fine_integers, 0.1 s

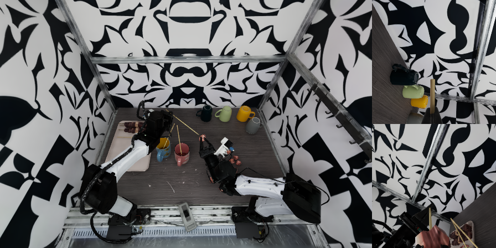R 276 -54 282, 94 30 17, 28 -38 -88, 17. L 444 103 281, 91 -33 -25, 20 -18 96, 3. Camera -128 41 909, 62 -2 -78, -2 -100 1
27583,-5437,28244,-14380,6014,-14090,1655,44385,10334,28061,16353,10251,9157,283

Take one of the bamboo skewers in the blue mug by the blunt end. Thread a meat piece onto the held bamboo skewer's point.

27583,-5438,28245,-14380,6014,-14090,1376,43491,8552,28061,16512,9861,8871,0
